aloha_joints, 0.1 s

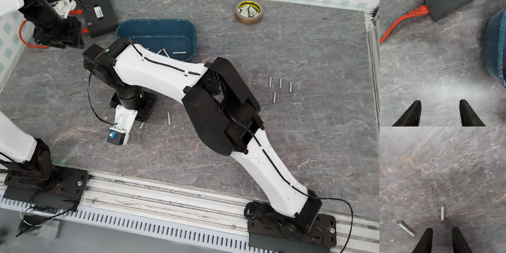R joints 64 137 117 -71 0 -107, 201 110 46, 0 -2 -100, 17 99 -2, 24. L joints 5 95 71 -53 1 1, 348 330 116, 24 0 -97, 8 -100 2, 49. Camera -112 -89 728, 41 8 -91, 18 -98 -1
[0.079, 1.651, 1.242, -0.920, 0.020, 0.016, 0.52, 1.120, 2.390, 2.044, -1.242, 0.009, -1.864, 0.25]

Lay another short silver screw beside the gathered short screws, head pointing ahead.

[0.079, 1.651, 1.242, -0.921, 0.020, 0.016, 0.53, 1.120, 2.398, 2.023, -1.215, 0.009, -1.852, 0.26]
